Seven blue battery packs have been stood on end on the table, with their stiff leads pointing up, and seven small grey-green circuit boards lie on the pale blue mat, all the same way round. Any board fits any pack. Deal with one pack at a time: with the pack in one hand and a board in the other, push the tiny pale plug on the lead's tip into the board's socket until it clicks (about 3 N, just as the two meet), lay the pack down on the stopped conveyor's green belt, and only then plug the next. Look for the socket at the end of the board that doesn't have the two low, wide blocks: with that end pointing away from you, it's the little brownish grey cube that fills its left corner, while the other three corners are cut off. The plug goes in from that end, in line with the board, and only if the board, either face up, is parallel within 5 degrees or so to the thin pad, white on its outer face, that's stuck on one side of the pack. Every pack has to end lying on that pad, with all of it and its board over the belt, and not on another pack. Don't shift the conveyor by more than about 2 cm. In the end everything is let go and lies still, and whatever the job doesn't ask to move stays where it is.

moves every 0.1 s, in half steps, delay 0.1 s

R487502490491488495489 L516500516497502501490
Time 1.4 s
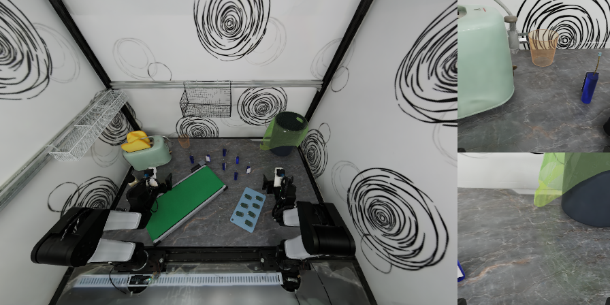C550 R558677355494525597600500506093 L410673352503520598600499497092

R474504478483476490489 L534500533496502500490
R459502467477466484485 L546498548495504501485
R449506461472460481490 L551496555493502500490
R442520457465456480485 L545500554491500499486
R436530451460454482489 L543504553490500501490
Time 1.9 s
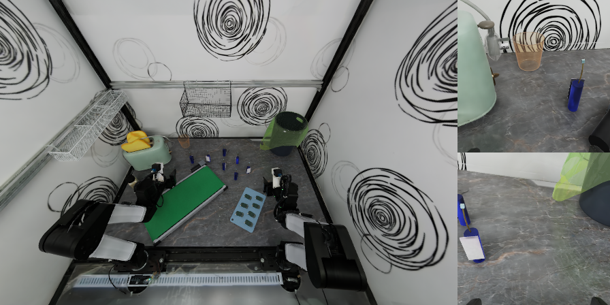C550 R554675352485531594598495517074 L417672358506522597600500494073

R432534445460454482484 L543510550488500500485
R429532443460452482489 L543512550488500500490
R432528442460452482485 L543514550488500500486
R438526443462454483490 L540514551488500500490
R441524445464454482488 L535518548488500500489
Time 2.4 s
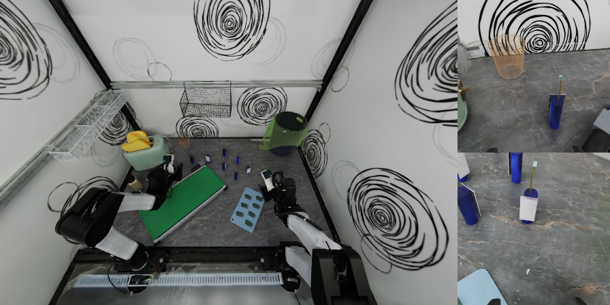C550 R544678344468553579590489543049 L427672369509526596600500491050

R446524446464454482493 L531520546490500501494
R461516459475466488500 L520518530493500500500
R466518462474466489500 L517520526493500500500
R468520463474466489500 L516518525493500500500
R469514470477468491500 L515512527
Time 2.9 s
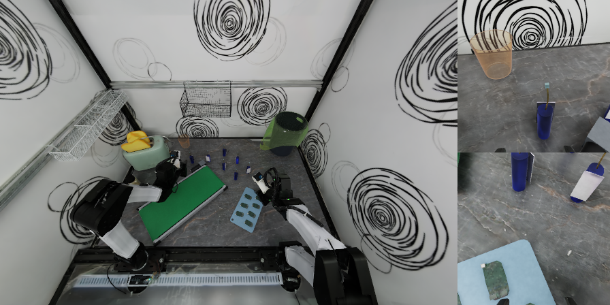C550 R537682337460569560577490563038 L432675376510531595599501489040

R473512475479468492500 L512514523494502499500
R478512478481470493500 L510516519494502499500
R479512481481470493500 L510518519494502499500
R480508482486474496500 L506516517
R482508483484472495500 L506514517496502500500
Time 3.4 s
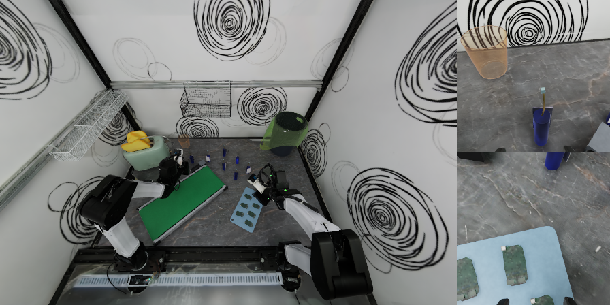C550 R534685334457580543565494576038 L434677380510534594599501489040

R486510485482470494500 L506512517
R486510488480468495500 L508512518
R487504486485476498500 L508512514
R488500484488484500500 L506508510
R488496484494490503500 L504500509
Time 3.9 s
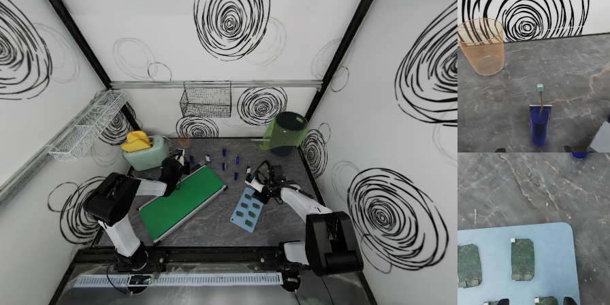C550 R533689333458586529553498585038 L435680382510536593599501489040

R488494489494492506500 L504496509
R488492493494494506500 L504496509
R488492493496494507500 L504496509
R490494494497496505500 L505496507
R492496493 L501498505
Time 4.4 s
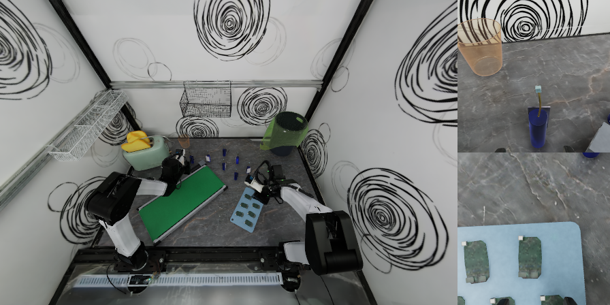C550 R533688332456586526550500586038 L435680383511536593599501488040

R496498495
hold
hold
hold
hold
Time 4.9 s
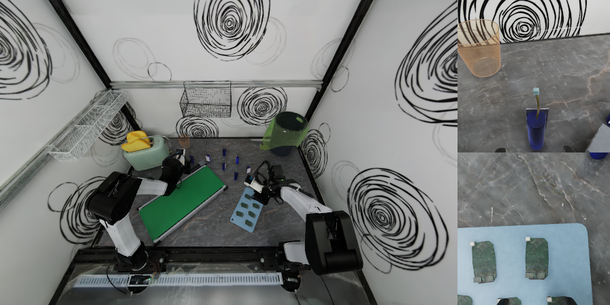C550 R532688331455586524550502587038 L436680383511536593599501488040

R484518512 L503514515
R470536520 L506526529
R474538522 L506526526
R481540521 L504526525
R490538522504508498500 L501514526
R490542517502506497500 L503512532503498499500
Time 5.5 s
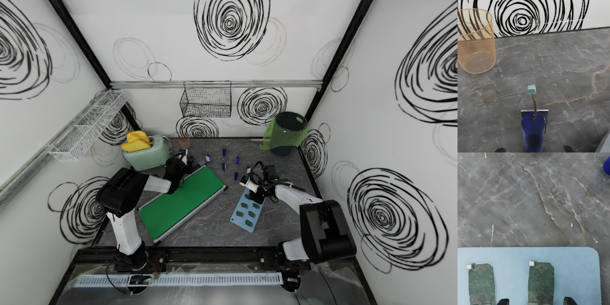C550 R527692333453585522547503588038 L437686387511537592599501487040

R497542510500508496500 L500510523
R506538506500508496500 L500510516
R512534503500508496500 L499508513
R517534498500506496500 L496510514
R518534497499506495500 L496512514
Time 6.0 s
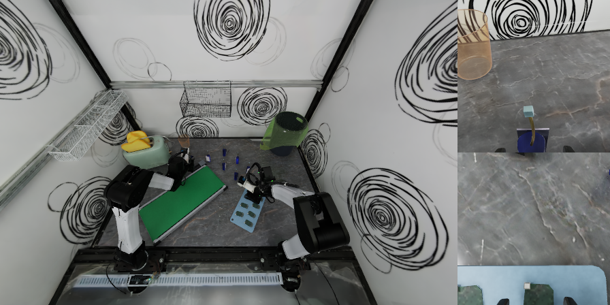C550 R524697336452585523547502588038 L438688392511536592599501488040

R518530497499506495500 L497508510
R521528496500506496500 L499508509
R524526491500506496500 L501506510
R524524491499506495500 L499504509
R521518496500506496500 L498504503
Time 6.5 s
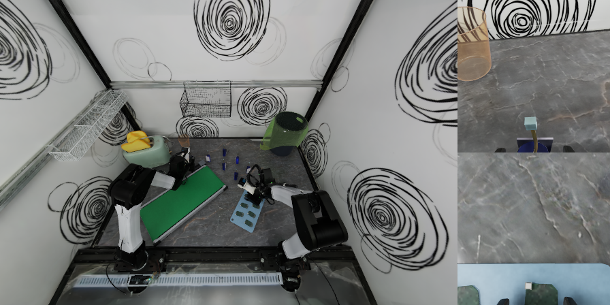C550 R524700335452585523547502588038 L438690394511536593599501488040

R517514498500504496500
R517514498500504496500
R516514496499504495500
R516514496499506495500
R514514496499504495500
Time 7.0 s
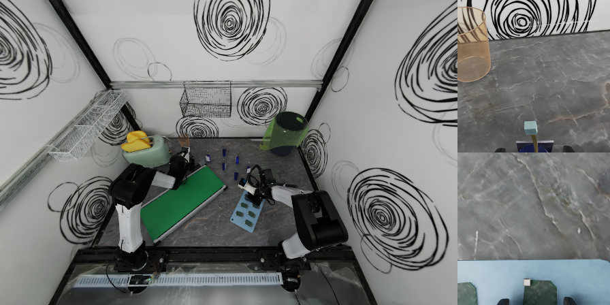C550 R525700335452585524547502588038 L438690394511536593599501488040

R511510497
R506506501
R506504501
R504504500 L501504498
R504504498
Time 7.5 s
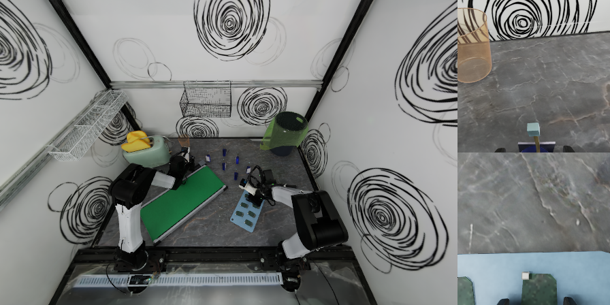C550 R526701335454585524548501588038 L437690395511536593599501488040

R504504498
R504504498
R504504498
R502504497
R502504497
R502504497
R502504497
R501504498
R501504498
R502506497
R505510496
R505510496
R503510495
R504510493
R504510493
R504510493
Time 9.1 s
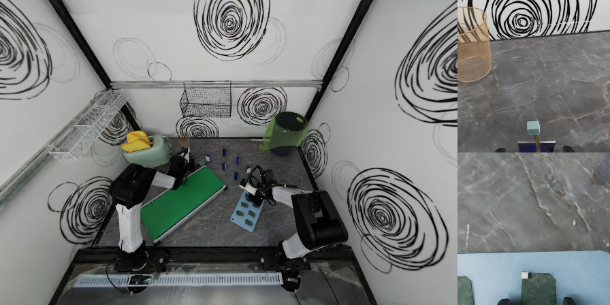C550 R527701335453585525548500588038 L437690395511536593599501488040

R504510493
R504510493
R502510492
R504510493
R504510493
R504510493
R504508493
R502510492
R504510493497502498462 L498500499500498500460
R504510493497502498462 L498500499500498500460
R503508490497500498478 L498500499500500500482
R503508490497500498478 L497502501498500499482
R503508490497500498478 L500500500498500499482
R503492490494502499490 L500488496
R502476489494502499490 L500476493
R497454489479508504490 L499458486
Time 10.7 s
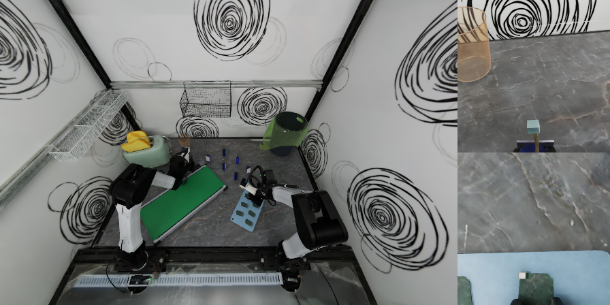C550 R527701335453585526548500587023 L438690394511536593599500488018

R493432489466514511490 L501442478
R478408494458520517490 L508420470507504511490
R464394495457522523490 L514404467519510520490
R447390483452522528490 L526402455526516531490
R440394472446520529490 L535404447529518538490
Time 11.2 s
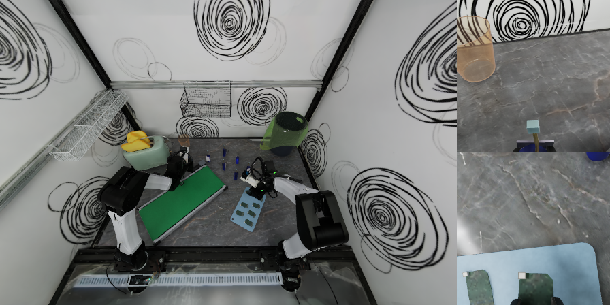C550 R527691337454588515558517580023 L438684389511537592599506486018

R436394468444520530490 L539406444533518540490
R429394466444520533490 L543402446535518539490
R441416466457514526490 L528412468531512527490
R441414466457516526490 L525414468531510527490
R437406469456516528490 L527414460532510528490
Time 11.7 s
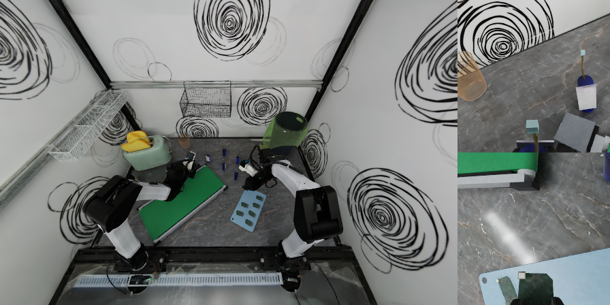C550 R520676336446584498565543563023 L446675377517531594592529474018

R443414479466514527490 L520426465528508523490
R440406479465514528490 L530418460530512524490
R438402476459516527490 L531414458533512526490
R444412481467512525490 L523424465529508521490
R440404479464514526490 L529422461530510524490
